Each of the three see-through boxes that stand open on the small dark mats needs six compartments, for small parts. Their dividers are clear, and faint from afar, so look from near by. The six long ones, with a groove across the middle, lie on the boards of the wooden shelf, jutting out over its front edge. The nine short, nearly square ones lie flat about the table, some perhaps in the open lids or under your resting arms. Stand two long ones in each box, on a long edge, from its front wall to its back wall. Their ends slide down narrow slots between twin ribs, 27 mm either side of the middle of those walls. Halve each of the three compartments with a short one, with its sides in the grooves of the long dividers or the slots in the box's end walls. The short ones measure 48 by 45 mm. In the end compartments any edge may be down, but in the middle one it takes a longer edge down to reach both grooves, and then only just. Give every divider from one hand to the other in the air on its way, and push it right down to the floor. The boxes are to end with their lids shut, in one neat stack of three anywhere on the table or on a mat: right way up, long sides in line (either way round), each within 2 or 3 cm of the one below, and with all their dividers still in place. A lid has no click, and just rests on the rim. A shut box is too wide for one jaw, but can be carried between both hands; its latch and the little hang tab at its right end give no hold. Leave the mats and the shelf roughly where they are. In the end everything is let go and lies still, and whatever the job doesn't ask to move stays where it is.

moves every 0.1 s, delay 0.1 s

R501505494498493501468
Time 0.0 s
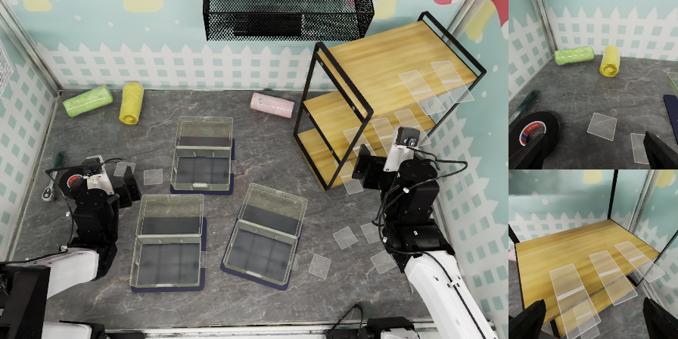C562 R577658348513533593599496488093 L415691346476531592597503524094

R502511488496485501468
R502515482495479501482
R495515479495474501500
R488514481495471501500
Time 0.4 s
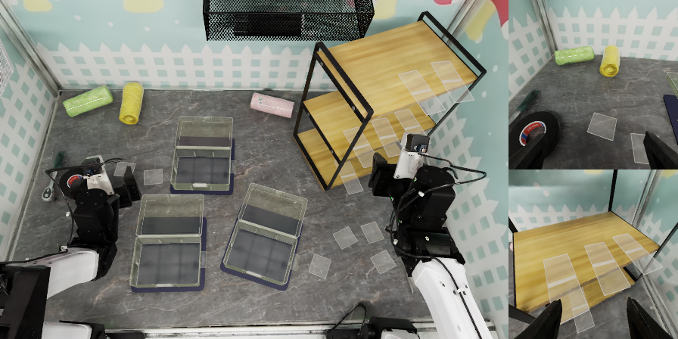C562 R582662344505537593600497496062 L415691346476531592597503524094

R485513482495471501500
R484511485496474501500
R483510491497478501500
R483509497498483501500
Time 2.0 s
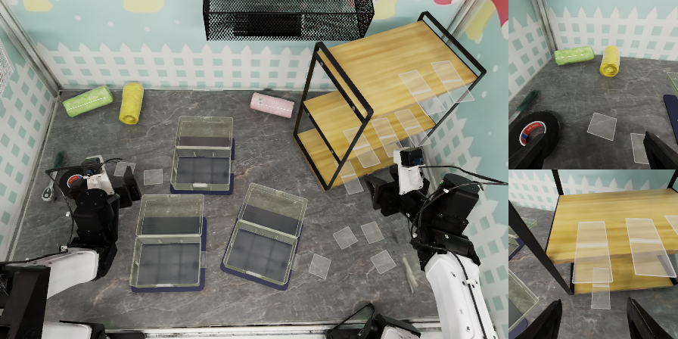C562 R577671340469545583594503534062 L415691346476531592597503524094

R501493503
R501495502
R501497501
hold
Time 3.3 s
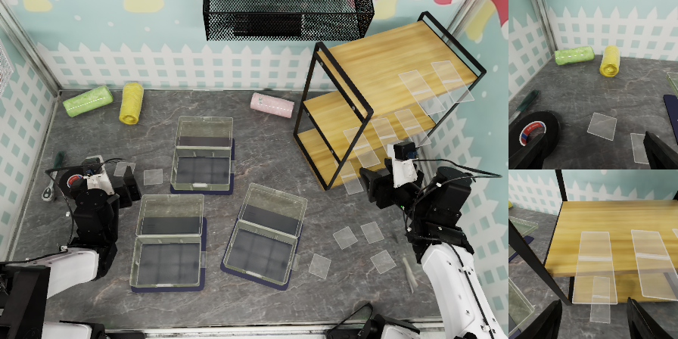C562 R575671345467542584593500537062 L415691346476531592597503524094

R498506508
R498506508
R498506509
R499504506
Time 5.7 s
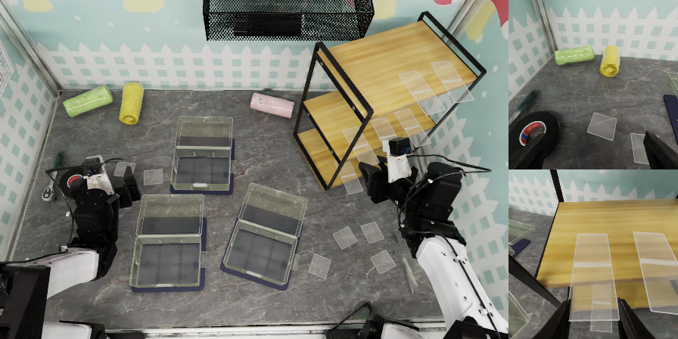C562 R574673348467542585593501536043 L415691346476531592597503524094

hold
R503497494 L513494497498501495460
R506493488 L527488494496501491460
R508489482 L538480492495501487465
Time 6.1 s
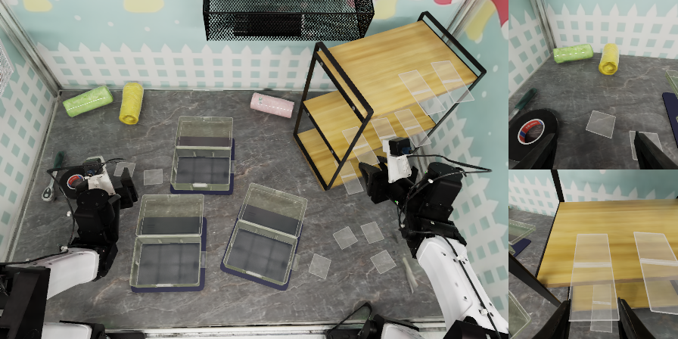C562 R574673348467542585593501536043 L417692345478533592597502523065

R505490484 L526480497497499489485
R505494475 L522485495495497488492
R508499467 L523491492492497487500
R512501457 L532486490491498485500
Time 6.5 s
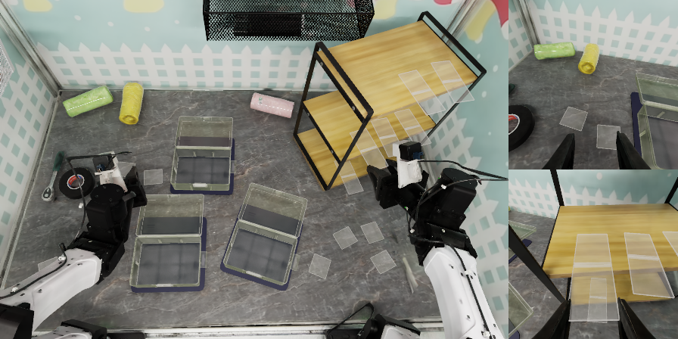C562 R578669343469540586594500535043 L429686344485538591598491519040

R505505466497499501490 L524483494495498488500
R497512465496497503490 L522483493495497488500
R492518462495495505490 L524487491493497487500
R493520454495495506490 L532482490492498485500
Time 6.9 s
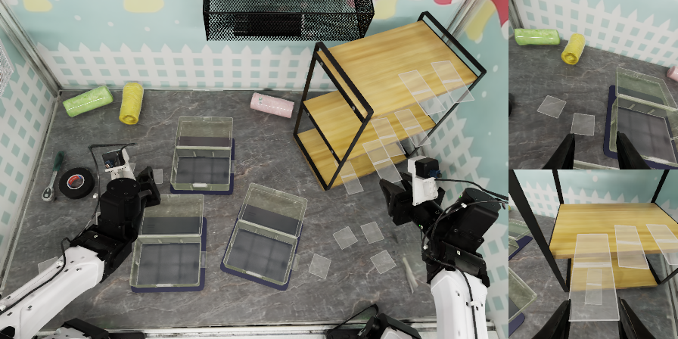C562 R582668333470539587594499533043 L439683342492545589596480518040

R493514466496495505490 L524481494496498488500
R482519469495493507490 L522480493495497488500
R474526470495492510490 L524482491494497488500
R470532465494492512490 L532477490493497485500
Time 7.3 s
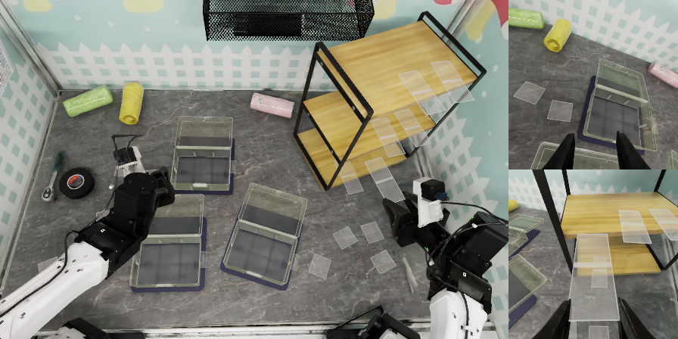C562 R582671322467540586594502535043 L449679340500551586594470518040

R477524473496494509490 L525480493496497488500
R476522475496494509490 L523484493495497488500
R474523474496493510490 L525489492493497489500
R470529469495493512490 L532484492492498487500
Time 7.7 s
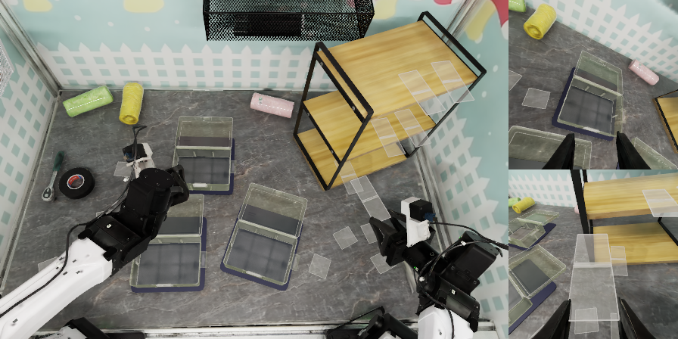C562 R575678313459539582591511540043 L461673337508555583588457520040

R476522476496494510490 L526485494494498489500
R470517482496494512490 L525485494494498488500
R464512488496493514490 L528487492493499488500
R457513489495493517490 L536483491492500486500
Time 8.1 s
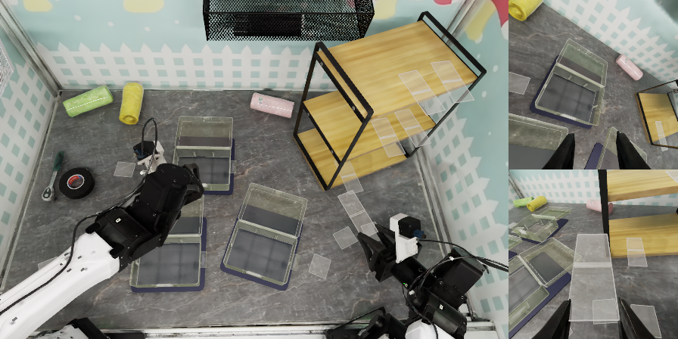C562 R568683308453537580588516545043 L469668335514557581583449522040

R470509493495497515490 L529485493494500488500
R476500505494501514490 L528485493493500488500
R476493516493503514490 L530486492492500487500
R469488522494502515490 L538483491492501485500
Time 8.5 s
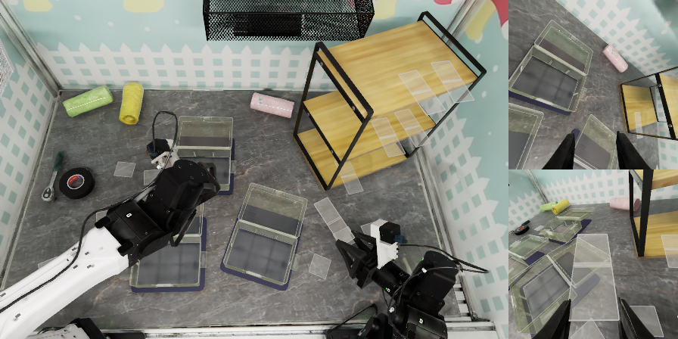C562 R556685305440532573580528553043 L479663334522559578577440523040

R483490520496506512490 L530485492494501488500
R487489525497509512490 L528494498495500490500
R484486527498509512490 L528501504495499492500
R473483529498505513490 L534505508495500491500
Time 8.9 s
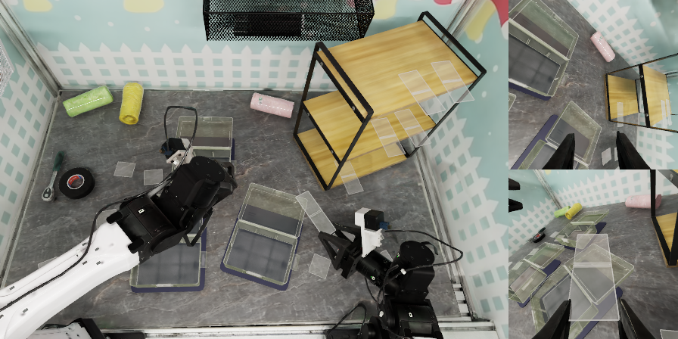C562 R544682310433529568573541555043 L490661332530560574569433526040

R483484524500506511490 L527500506497500493500
R485477527502507511490 L517493504499500493500
R480471528504506513490 L508487503501500494500
R470466530505504515490 L506487503502500495500
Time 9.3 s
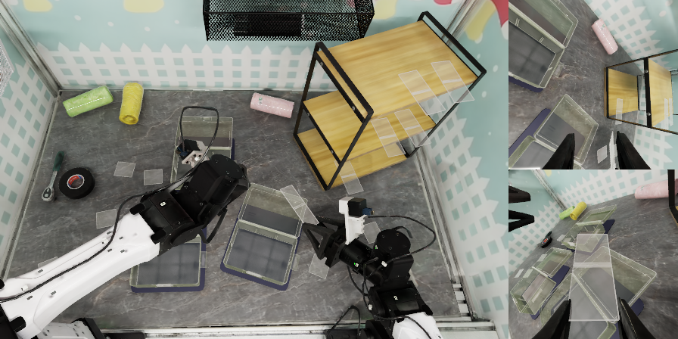C562 R537683314431529566570550552043 L496664333532563571568432529040

R479469525505504512490 L505488503502500496500
R480464527506505513490 L505488503502500497500
R476460528507505515490 L504489503502500497500
R469462529505503515490 L503493502
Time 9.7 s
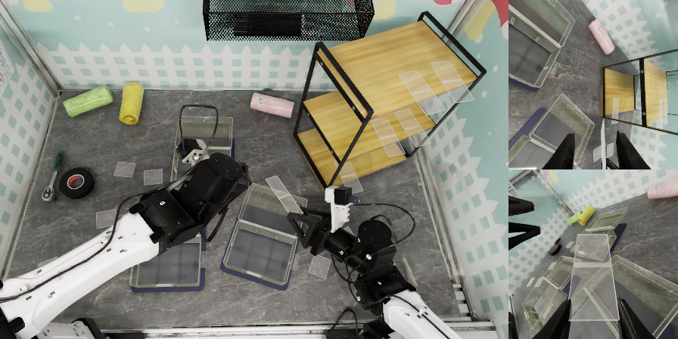C562 R528680319427524564564557551043 L496662333534561572566430529040

R477468524505504513490 L501498501
R483468521505504512490
R485469519505504512490
R484474518504503511490
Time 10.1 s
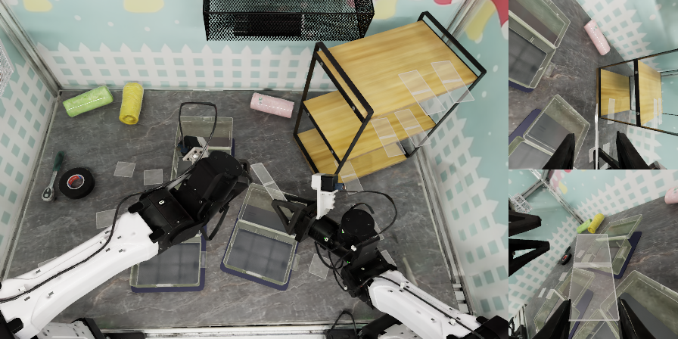C562 R519676324425518563558563551044 L497661334535560572565429528040

R486478516503503509490
R490480514503503508490
R492480512503503507490
R492482511503503507490
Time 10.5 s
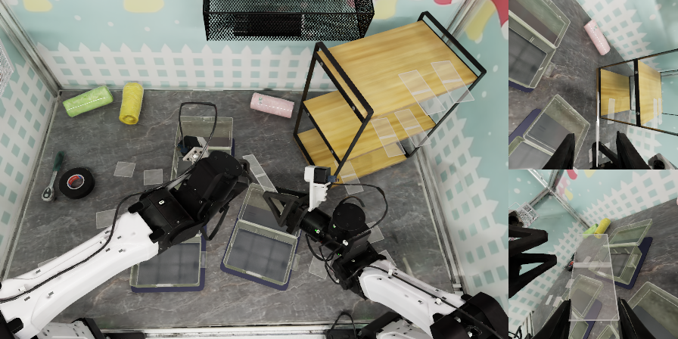C562 R515673327423513563554567551044 L497661334535560572565429528040

R492484510502503506490
R492485511502503506490
R493485511502503506490
R496486509502503505490
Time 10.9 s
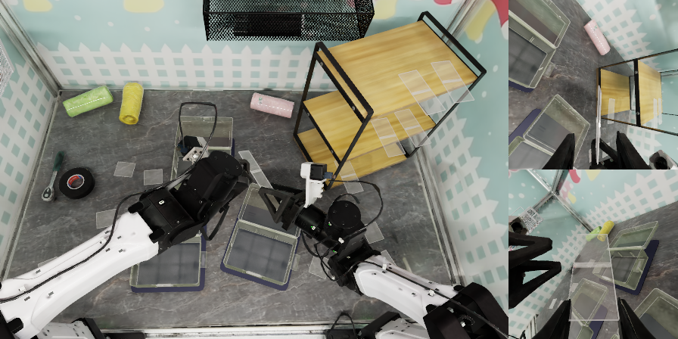C562 R512672329423511563551568552044 L497661334535560572565429528040

R498487507502503504490
R499488506502503504490
R499488506502503503490
R499489506502503503490
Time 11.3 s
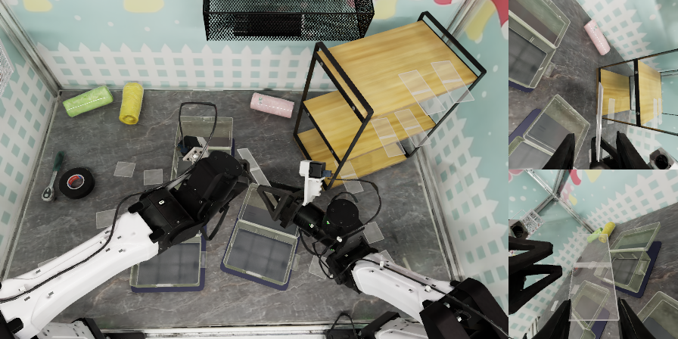C562 R511671330423510563551569551044 L497661334535560572565429528040

R499489506502503503490
R500492505502502502490
R501495503
R501498501
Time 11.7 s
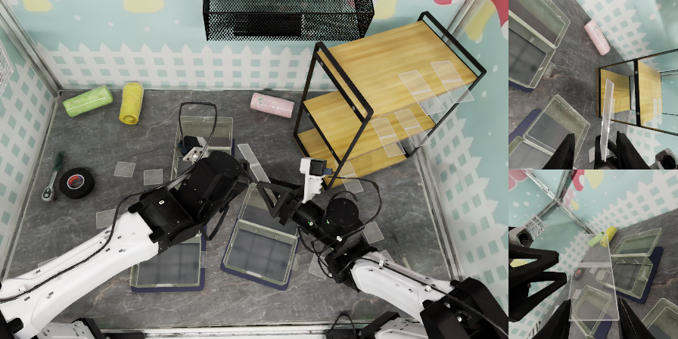C562 R511669331424507564550569552044 L497661334535560572565429528040

hold
hold
hold
L507500503501502503500
L513499506502503505500
